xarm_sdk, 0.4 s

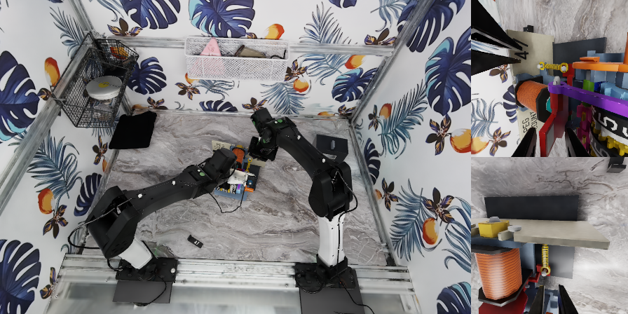R 403 -66 140, 20 20 -96, -20 -95 -24, 14. L 334 29 154, 64 -33 -69, -69 16 -71, 28. Camera -144 17 936, 56 0 -83, 3 -100 2
right.set_servo_cartesian([402.6, -65.9, 139.9, -165.9, -8.7, -14.3])
right.set_gripper_position(127)
left.set_servo_cartesian([333.9, 28.8, 154.3, -134.4, -7.0, -110.4])
left.set_gripper_position(255)

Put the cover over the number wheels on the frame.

right.set_servo_cartesian([405.9, -78.2, 139.4, -166.9, -9.3, -13.6])
right.set_gripper_position(268)
left.set_servo_cartesian([332.0, 29.4, 156.6, -134.4, -7.0, -110.3])
left.set_gripper_position(260)
